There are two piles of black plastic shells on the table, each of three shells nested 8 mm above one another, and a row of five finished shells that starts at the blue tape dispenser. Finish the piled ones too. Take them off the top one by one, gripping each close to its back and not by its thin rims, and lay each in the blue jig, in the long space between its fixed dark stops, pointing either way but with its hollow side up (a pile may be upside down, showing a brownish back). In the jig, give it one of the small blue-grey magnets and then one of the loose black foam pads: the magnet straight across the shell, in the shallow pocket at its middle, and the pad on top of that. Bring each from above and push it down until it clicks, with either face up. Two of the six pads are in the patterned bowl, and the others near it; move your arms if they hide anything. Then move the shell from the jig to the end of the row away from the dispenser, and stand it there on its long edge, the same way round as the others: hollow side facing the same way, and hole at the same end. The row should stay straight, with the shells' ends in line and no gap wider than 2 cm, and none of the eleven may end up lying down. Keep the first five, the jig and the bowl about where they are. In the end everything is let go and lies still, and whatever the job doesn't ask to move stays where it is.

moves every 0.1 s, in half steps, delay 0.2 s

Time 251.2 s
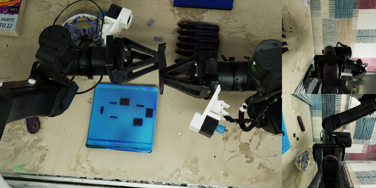C572 R499667314400499502501400499026 L499667322600499498499400499027

R500504502 L500502498
R500504502 L500502496
R500504502 L500504496
R500504502 L500504496
R500504500 L500504496
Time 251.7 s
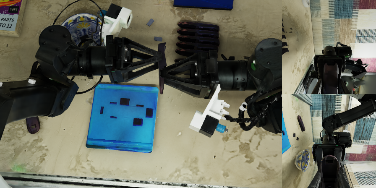C572 R499667314400500501500400498026 L499666322600499498499400498027

R500504500 L500504498
R500504500 L500504498
R500504500
hold
hold
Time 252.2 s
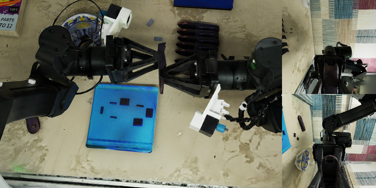C572 R499667314400500501500400498026 L499667322600499499499400498026

hold
hold
L502500498498502500523
L502500498498502500523
L502498498498502500520
R500494496
